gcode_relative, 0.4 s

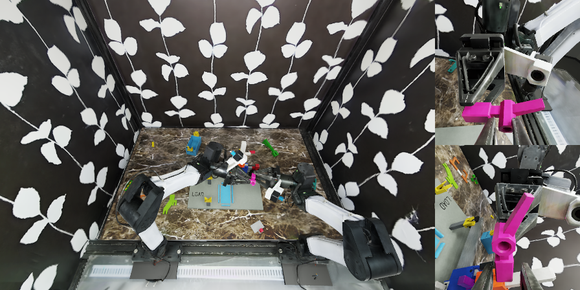R 251 -106 223, 22 97 -5, 33 -3 94, 25. L 223 -65 235, -29 -94 -18, -92 22 33, 16. Camera -124 59 883, 63 0 -77, 1 -100 1

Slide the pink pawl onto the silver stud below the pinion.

T1 G91 G1 X-4.0 Y-16.9 Z1.0 A-0.4 B-0.1 C0.3 S24.7
T2 G91 G1 X-0.1 Y0.1 Z-2.3 A0.3 B0.3 C0.0 S0.0
